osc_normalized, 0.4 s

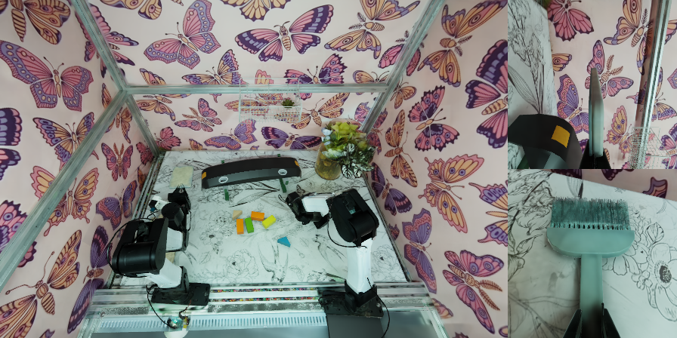R 338 -280 26, 29 -79 -54, -92 -38 6, 19. L 365 371 165, 97 22 -3, 3 0 100, 3. Camera -118 43 898, 63 3 -77, 5 -100 1

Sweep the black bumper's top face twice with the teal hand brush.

[0.001, -0.005, 0.001, 0.007, -0.001, 0.003, 1.00, 0.000, 0.000, 0.000, 0.000, 0.000, 0.000, 1.00]
